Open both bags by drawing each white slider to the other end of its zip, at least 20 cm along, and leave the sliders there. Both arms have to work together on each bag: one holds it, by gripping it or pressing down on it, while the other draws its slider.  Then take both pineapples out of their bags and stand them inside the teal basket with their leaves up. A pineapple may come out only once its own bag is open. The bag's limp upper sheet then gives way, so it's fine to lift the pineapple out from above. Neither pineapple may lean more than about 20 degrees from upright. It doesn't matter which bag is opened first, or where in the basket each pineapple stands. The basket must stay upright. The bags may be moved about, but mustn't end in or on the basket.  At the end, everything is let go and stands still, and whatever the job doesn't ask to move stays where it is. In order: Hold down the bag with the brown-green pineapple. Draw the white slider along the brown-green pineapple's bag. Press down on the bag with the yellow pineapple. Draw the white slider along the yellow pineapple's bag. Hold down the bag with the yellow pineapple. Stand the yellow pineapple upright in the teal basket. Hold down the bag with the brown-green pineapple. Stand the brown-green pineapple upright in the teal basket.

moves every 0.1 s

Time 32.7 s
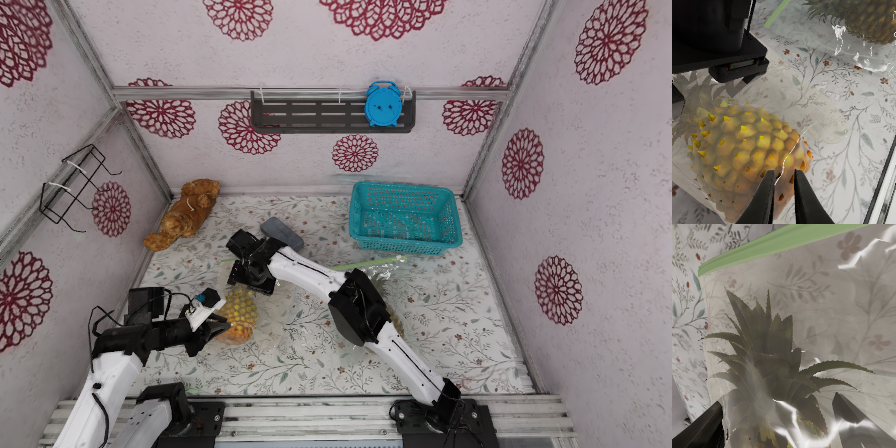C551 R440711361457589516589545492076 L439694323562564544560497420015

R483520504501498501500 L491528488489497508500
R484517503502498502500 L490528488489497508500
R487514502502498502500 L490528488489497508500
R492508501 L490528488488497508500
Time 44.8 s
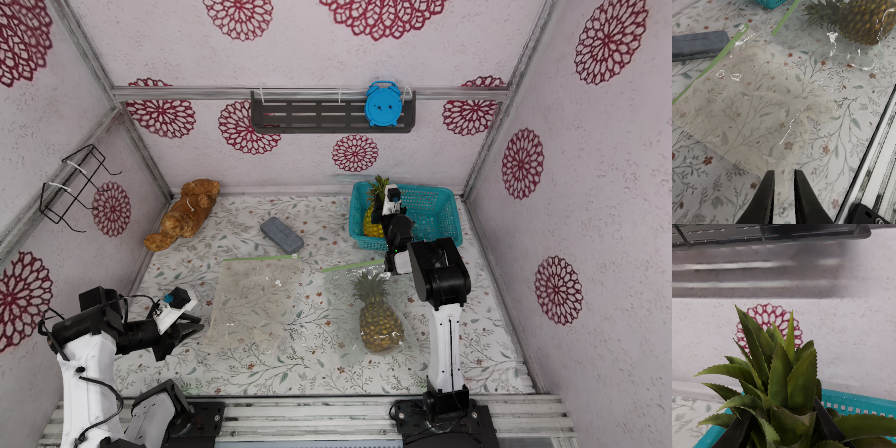C551 R541679428483483597598501518035 L428681318561564547560501420015

R500499500499500499540
R501499500499501500540
R501498500500501500524
R501496500
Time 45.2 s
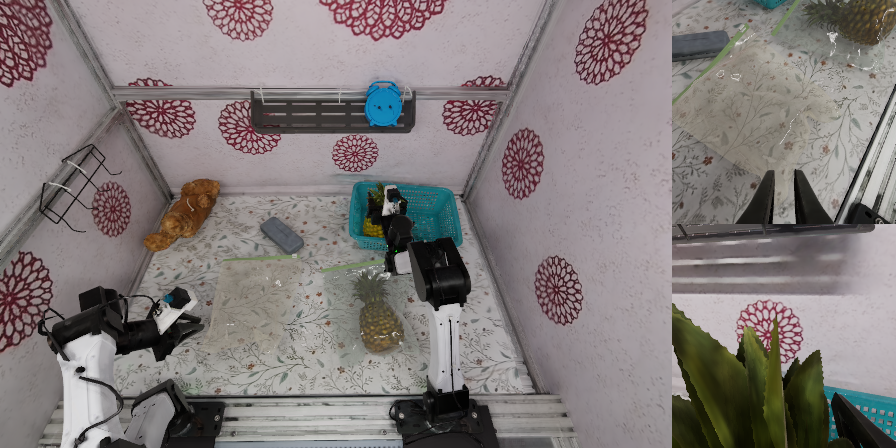C551 R541680428483484597598500518074 L428681318561564547560501420015

R501495500
R501495500
R502493496
R502491491
R503487483
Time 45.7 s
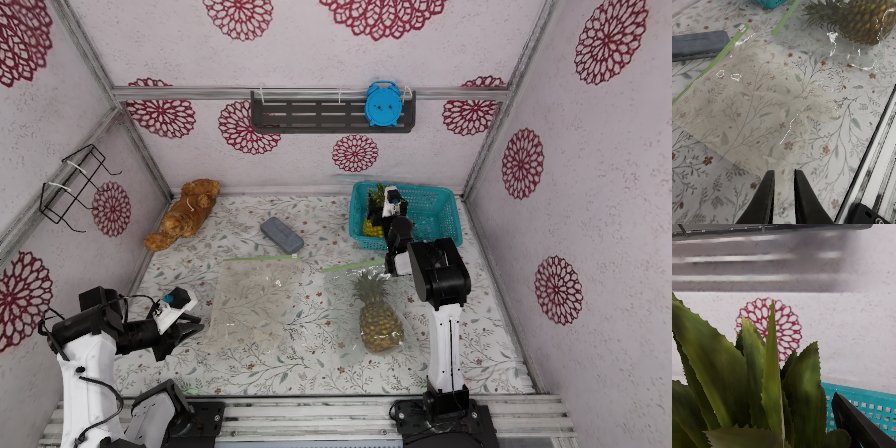C551 R541681427483485597599500517074 L428681318561564547560501420015

R504481477
R504473472502500501505
R504463469504500501505
R505458465503500501500
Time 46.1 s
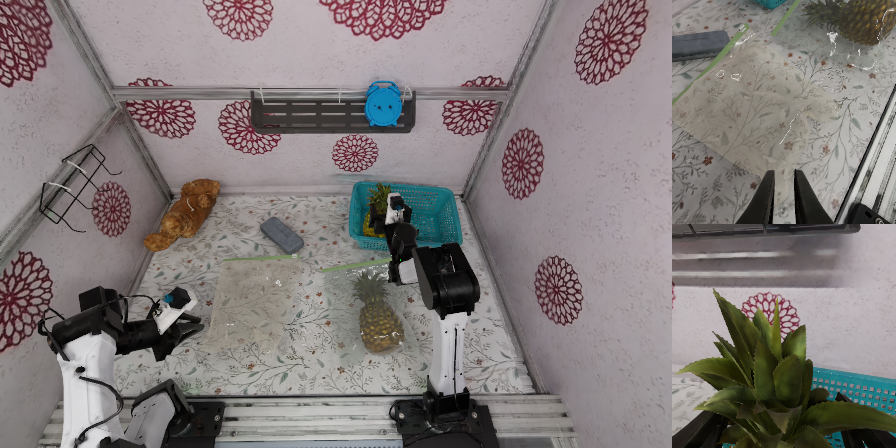C551 R543680418483489598599500517079 L428681318561564547560501420015

R505460462501499501500
R505466462497499500500
R505472465494499500500
R503481468490499499500 L507501499
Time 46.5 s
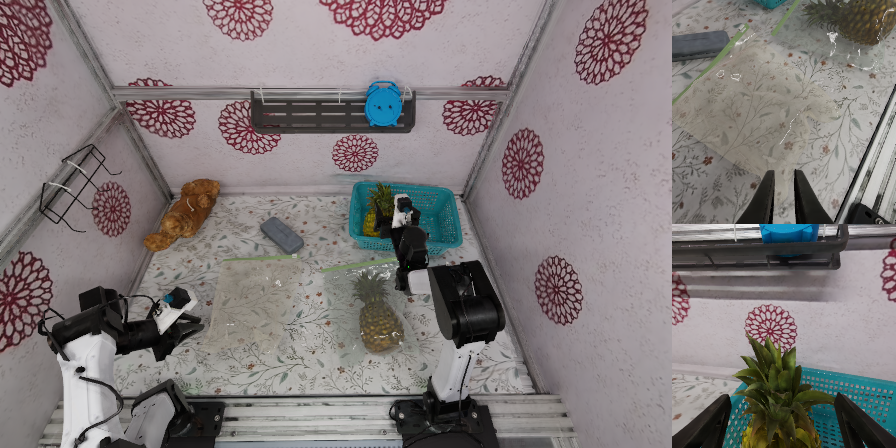C551 R544671407483491598599500517079 L428681318561564547560501420015

R501490469486499499500 L514501499
R498501468481498498500 L527501499
R496509466477497498500 L533504501
R492519464471496498500 L542506504498495500500
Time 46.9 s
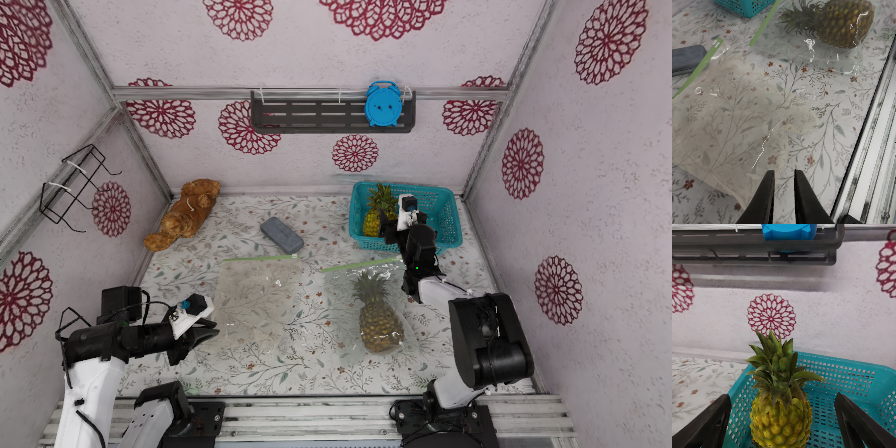C551 R546667398483505599599500517079 L438680314565563542553503415015

R489527462467495498500 L546505511498490500500
R484534460463494498500 L556504518498485499500
R483533460462494498500 L562500526501480498500
R483527459463493498500 L569496533504476497500
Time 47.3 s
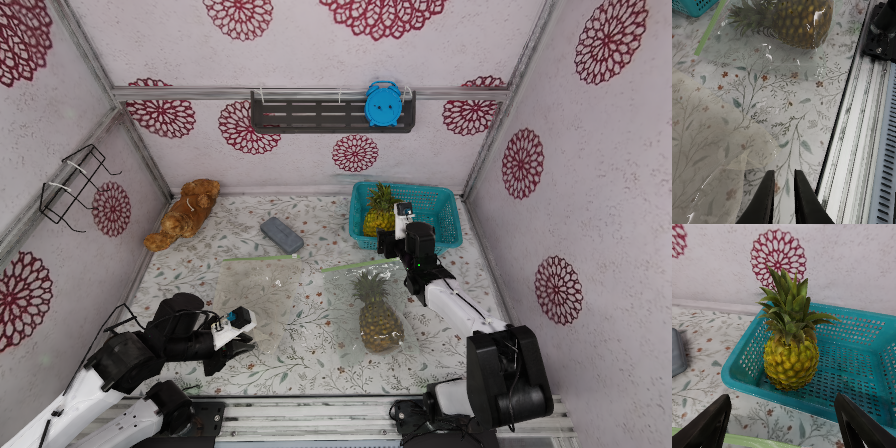C551 R544676386481541589598502520079 L462684307566569529541499409015

R483525457463494499500 L574494537505474495500
R484525454463494499500 L579490536507476493500
R484524452462494499500 L584478533510479489500
R484524451462494499495 L589471530511483487500
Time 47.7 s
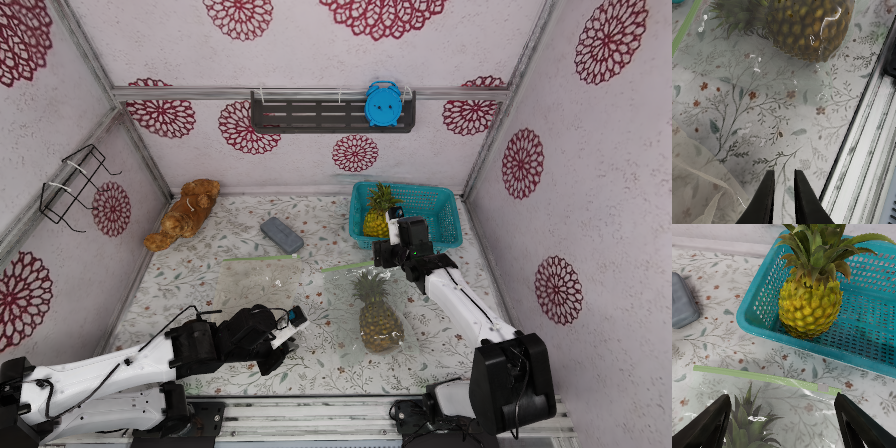C551 R540683375479569569597506523078 L486691311557575533550500414015

R484526451462495499495 L592470525511486486500
R485527452463495499500 L590475521509489487500
R486525452464496499500 L586480518508491489500
R488518457468496499500 L576485518507492490500
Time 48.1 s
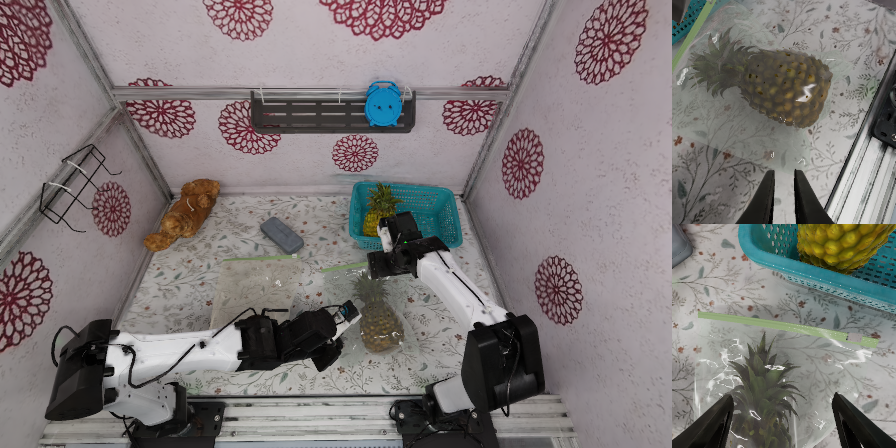C551 R537692364480589540596511524075 L514689313558572539554501416015

R488513461472497500500 L569489518506492491500
R489509466477497501500 L555495518506493492500
R490506471480498501500 L545499517505494493500
R490502477485498501500 L533498516505495494500
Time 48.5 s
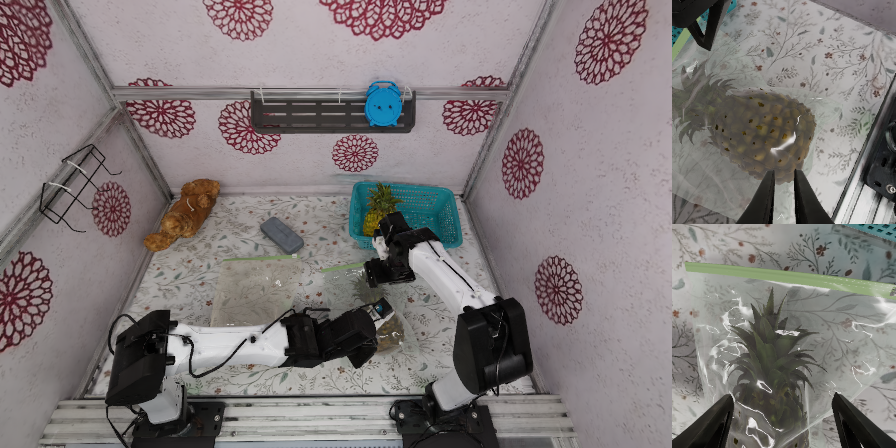C551 R535697356481596518596514524075 L530691316559570541556501417015

R491500482488498502500 L526495514505495494500
R492497487492499502500 L518491512505496494500
R493495491495499502500 L512490510505496494500
R493494494497500502500 L509490509505496495500
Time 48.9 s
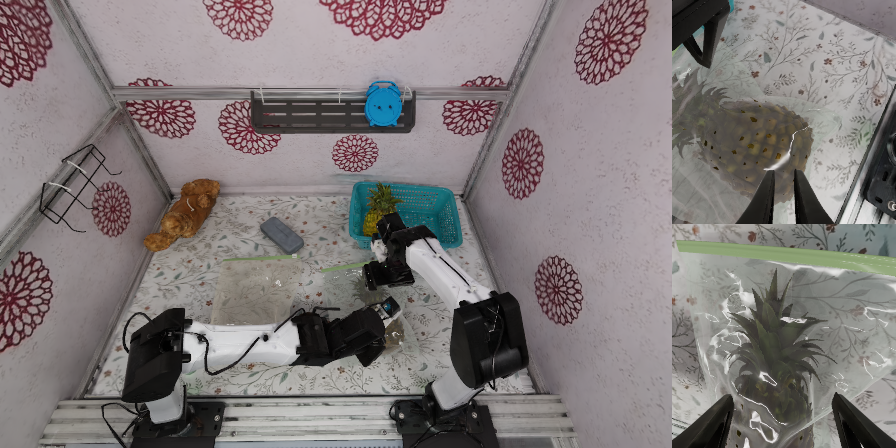C551 R535698354482598512596515524075 L534692317559570541557500418015

R492493496498500502500 L508491509505496495500
R492493496498500503500 L508491509505496495500
R493493497498500503500 L507492509505496496500
R494495497 L506493508504497496500
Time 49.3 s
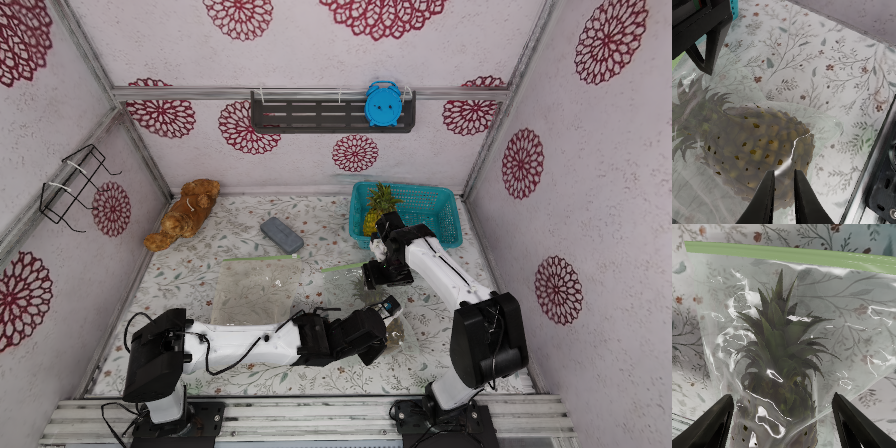C551 R534696353480597512596517524075 L535691318559567544559501419015

R496498497 L505494506503498497500
R498500498 L503496503
L501499501
hold
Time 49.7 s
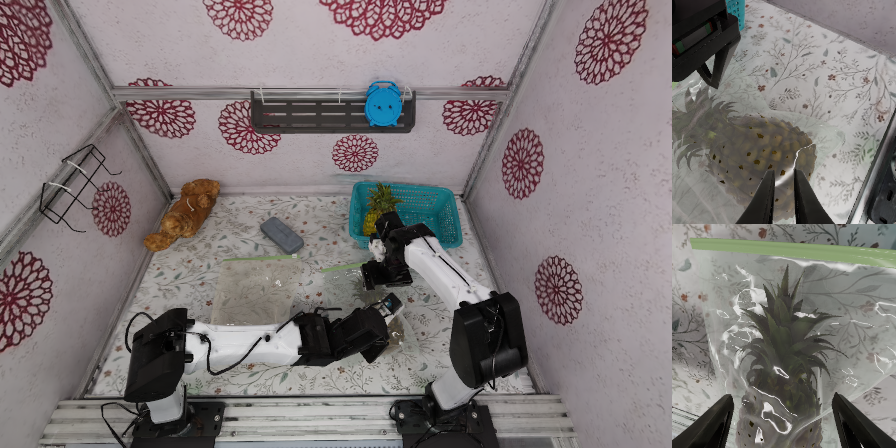C551 R533696352479597510596518523075 L536689319560565546560501420015

hold
L499502499
L499502499
L499502499
L499502499
L499502499
L499502499
L499502499
L499502499
L499502499
L499502499
L499502499
hold
L499502499
R498506502499500499500 L500508501
R497511503497499499500 L502514502
R496520504495500498500 L499521501499500503500
